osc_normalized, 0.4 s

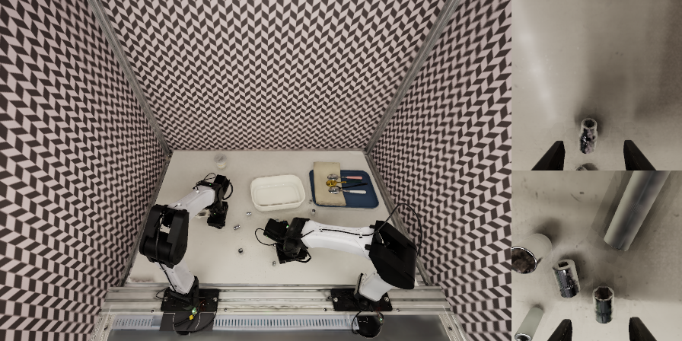R 138 -60 34, -1 -1 -100, 16 -99 0, 42. L 288 223 34, 0 0 -100, 100 -9 0, 45. Camera -111 55 882, 63 1 -78, 0 -100 -2

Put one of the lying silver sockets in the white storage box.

[-0.001, -0.002, -0.046, 0.000, 0.000, 0.000, 0.04, -0.003, 0.002, -0.049, 0.000, 0.000, 0.000, -0.02]
